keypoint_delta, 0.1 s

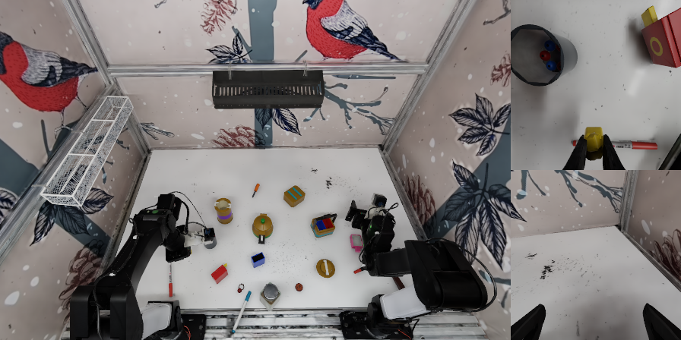R 397 785 478, 24 25 94, 97 1 -25, 91. L -231 800 319, 13 99 6, 24 3 -97, 15. Camera 883, -1 77 64, 100 1 0

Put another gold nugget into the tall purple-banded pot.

R500500500 L531480548502499502492503486
